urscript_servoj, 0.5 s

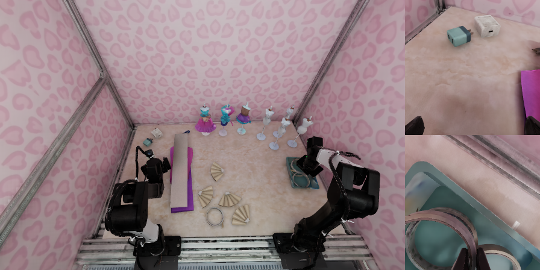R joints -19 98 61 -38 12 39, 317 -452 49, 15 -28 -95, -86 -51 1, 7. L joints 2 90 24 38 -13 -11, 385 358 74, 84 26 -47, 34 -94 8, 93. Camera -105 90 878, 64 1 -77, -2 -100 -2
servoj([-0.3296, 1.7083, 1.0621, -0.6719, 0.2125, 0.6837]) # right
rq_move(237) # right
servoj([0.0428, 1.5704, 0.4205, 0.6682, -0.2262, -0.2000]) # left
rq_move(0) # left

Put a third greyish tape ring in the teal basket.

rq_move(196) # right
